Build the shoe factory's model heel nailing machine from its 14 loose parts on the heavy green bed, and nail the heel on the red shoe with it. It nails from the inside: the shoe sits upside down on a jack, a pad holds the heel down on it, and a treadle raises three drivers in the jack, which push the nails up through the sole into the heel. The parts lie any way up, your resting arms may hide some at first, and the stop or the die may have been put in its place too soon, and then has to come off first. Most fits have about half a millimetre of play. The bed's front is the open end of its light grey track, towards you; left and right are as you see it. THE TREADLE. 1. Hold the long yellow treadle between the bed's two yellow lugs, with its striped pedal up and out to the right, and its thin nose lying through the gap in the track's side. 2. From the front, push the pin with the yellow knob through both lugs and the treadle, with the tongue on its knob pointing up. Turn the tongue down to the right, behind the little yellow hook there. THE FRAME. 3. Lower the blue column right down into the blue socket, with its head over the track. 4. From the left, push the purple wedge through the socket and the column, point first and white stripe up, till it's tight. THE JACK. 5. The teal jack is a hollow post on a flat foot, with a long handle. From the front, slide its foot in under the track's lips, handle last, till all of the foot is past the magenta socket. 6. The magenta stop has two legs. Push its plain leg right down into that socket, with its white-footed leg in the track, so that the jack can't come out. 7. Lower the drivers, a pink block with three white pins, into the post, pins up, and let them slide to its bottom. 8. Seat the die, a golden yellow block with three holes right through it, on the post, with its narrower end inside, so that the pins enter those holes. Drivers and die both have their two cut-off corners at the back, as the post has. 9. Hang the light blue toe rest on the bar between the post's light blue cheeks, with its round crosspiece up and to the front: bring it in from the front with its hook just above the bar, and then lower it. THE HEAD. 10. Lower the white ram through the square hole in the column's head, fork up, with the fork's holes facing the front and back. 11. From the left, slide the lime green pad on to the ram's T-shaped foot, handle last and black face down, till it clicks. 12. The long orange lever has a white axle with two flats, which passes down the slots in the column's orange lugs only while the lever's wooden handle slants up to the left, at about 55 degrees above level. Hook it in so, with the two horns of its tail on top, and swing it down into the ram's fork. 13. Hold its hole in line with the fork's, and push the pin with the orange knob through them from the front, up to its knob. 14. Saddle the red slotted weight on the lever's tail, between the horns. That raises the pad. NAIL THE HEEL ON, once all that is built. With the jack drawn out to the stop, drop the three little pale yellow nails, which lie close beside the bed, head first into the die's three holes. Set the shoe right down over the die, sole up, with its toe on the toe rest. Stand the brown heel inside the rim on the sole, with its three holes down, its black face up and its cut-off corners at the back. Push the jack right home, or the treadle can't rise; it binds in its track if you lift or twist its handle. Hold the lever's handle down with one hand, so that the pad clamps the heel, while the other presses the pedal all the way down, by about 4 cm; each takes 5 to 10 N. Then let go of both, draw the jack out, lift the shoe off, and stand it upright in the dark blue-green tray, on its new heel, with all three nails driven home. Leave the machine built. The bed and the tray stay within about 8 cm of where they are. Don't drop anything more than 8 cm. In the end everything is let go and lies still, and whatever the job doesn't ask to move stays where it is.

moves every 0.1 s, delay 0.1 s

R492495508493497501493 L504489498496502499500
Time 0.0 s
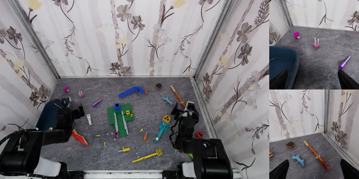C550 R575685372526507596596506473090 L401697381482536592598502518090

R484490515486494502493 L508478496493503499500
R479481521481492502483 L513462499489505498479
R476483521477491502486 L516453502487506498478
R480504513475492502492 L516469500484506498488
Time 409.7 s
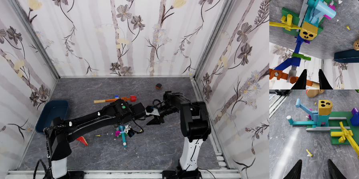C550 R518705359420558482477499597043 L474677353470580552423513437019

R497497497502496495500 L470457487498494486500
R494494493505493490500 L470457486499493482500
R495493493506492489500 L476464488499494483500
R496494490507490485500 L473470485498493482509
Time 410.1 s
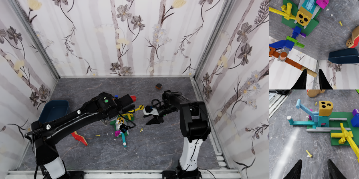C550 R517704358422560480474498597043 L464665350477584549431522431019

R499495490508489482500 L471477483496493482509
R501498492508491484500 L476484485496494485505
R501499491509490482500 L474486482495493483506
R503500491510489480500 L473490478493493481505
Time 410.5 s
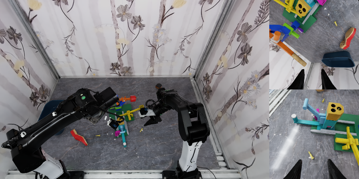C550 R514702356432569477464496593043 L454658347486588545441529425028

R504499494509491483500 L480495482494494485500
R504498494511490482500 L481498479492493484506
R506499495512490480500 L482505476490493483506
R505498495514488478500 L479516473485490483508
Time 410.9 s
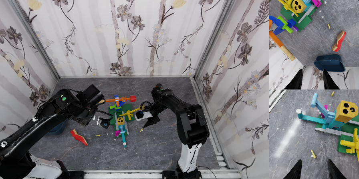C550 R512702353444579475454495589043 L445657342494592538453531417036

R504497495515487477500 L481518471484490483505
R507497498516487477500 L492522476484490481505
R509498500517488477500 L499527481484490481500
R509498502518488477500 L509532494487490479500
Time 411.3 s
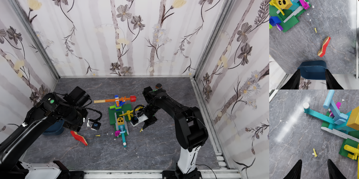C550 R510701350463590477440495580043 L435665335501598521469520407043

R509497504519488478500 L517534505490490477500
R509496507516492483500 L519522509495494480500
R510495509516493485500 L521521515497495482500
R509496510516493485500 L522524519498495483500
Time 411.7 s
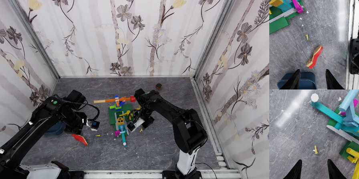C550 R509701349480597485430497572043 L434677334512599508484510402044

R506495510516492485500 L520532520496494484500
R503499510517491485500 L519536521496494485500
R503503513517492486500 L519534522498495485500
R503507514517492486500 L519533522498496486500
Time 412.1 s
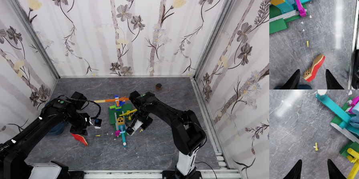C550 R509702349493599493424499565043 L436689338521598501493503400044

R505514514514495489500 L518530519499498488500
R507520513511497492500 L517526517500499490500
R508523512508499494500 L516521514501500491500
R506521512507499495500 L514516512502500492500
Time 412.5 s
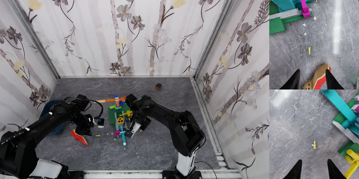C550 R508704349500600501421499561043 L438701342526596498497498400044

R504515511506499496500 L513513510502500493500
R504510510506499496500 L512510507502500493500
R505507509505499496500 L512508505502500494500
R506506507505499496500 L511507504502501494500
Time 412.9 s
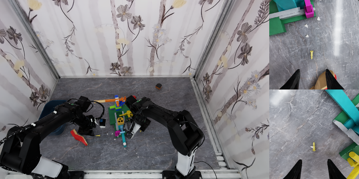C550 R508707351500600503421499561043 L440706344528596498498498400044

R506506506504499496500 L511506504502501495500
R506506506504499495500 L512507503501502495500
R505504506504499496500 L512507502501502495500
R504503504503499497500 L510504501501502495500
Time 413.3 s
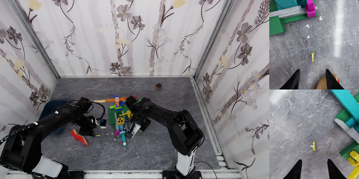C550 R509708351502600505421499561043 L440709344529596499499499400044

R502502502 L510501501501501495500
L510498501501502495500
L510498501501502495500
L509498500501502495500
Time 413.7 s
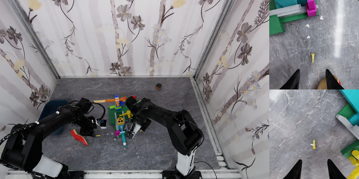C550 R510709352504600507420499560043 L440710344529596499500499400044

L509498500501502495500
L508498499500502496500
L506498500500502497500
L504498500
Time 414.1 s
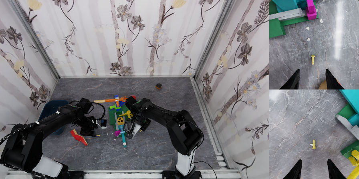C550 R510709352504600507420499560043 L442710344532595499499499400044

L502499501
hold
hold
hold
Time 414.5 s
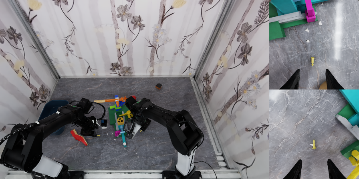C550 R510709352504600507420499560043 L442710344533594498499499400044

hold
hold
hold
R499508499499500500484 L503507501501500501487
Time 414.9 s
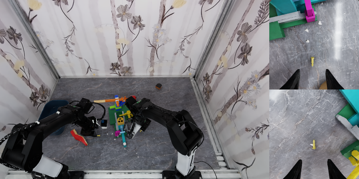C550 R510709352504600507420499560043 L442710344533594498498499400044

R499517498499500500484 L506515501502501500487
R499524499499499500491 L506522501501500500492
R499525499 L504525499
R497520503 L502522500
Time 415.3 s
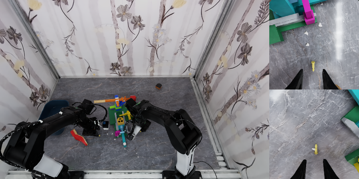C550 R510714351506600505420502560028 L445714344534594498496499400031

R496514504502500503500 L502516501
R496511504502500503500 L501514502
R497511503 L501513501
R497511503 L500513499
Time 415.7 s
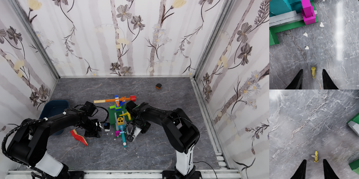C550 R510718351505600506420501560028 L446719345534594499496500400031

R498510502 L499512498
R498508502 L498510498
R498506501 L498509498
R498505501 L497508497
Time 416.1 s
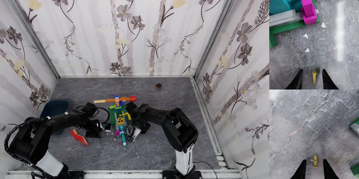C550 R510721352504600506420500559028 L447721345535594499496500400031

R499505500 L497507497
R499504500 L497506497
R500504500 L497506497
R500504500 L497506496
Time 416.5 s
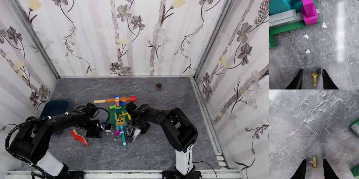C550 R510721352504600507420499559028 L447722345535594499496501400031

R500504500 L496507496
R500504500 L496506497
R500503500 L497504499
R500503500 L498502500
